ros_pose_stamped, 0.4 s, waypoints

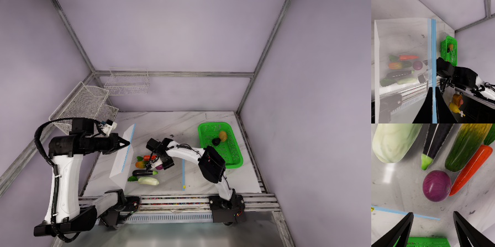R 222 61 96, 13 8 -99, 86 49 15, 73. L 205 219 351, 41 -60 -68, 2 -75 67, 3. Camera -122 -47 911, 63 -3 -78, -2 -100 2
right_pose: {position: {x: 0.2218, y: 0.0606, z: 0.0958}, orientation: {x: 0.500, y: 0.862, z: 0.068, w: 0.037}}
right_gripper: {position: 0.0733}
left_pose: {position: {x: 0.2049, y: 0.2189, z: 0.3507}, orientation: {x: 0.914, y: 0.084, z: 0.195, w: 0.346}}
left_gripper: {position: 0.0029}

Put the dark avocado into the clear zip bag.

right_pose: {position: {x: 0.2381, y: 0.0192, z: 0.1472}, orientation: {x: 0.669, y: 0.738, z: 0.074, w: 0.047}}
right_gripper: {position: 0.0769}
left_pose: {position: {x: 0.2038, y: 0.2182, z: 0.3511}, orientation: {x: 0.914, y: 0.078, z: 0.200, w: 0.345}}
left_gripper: {position: 0.0000}
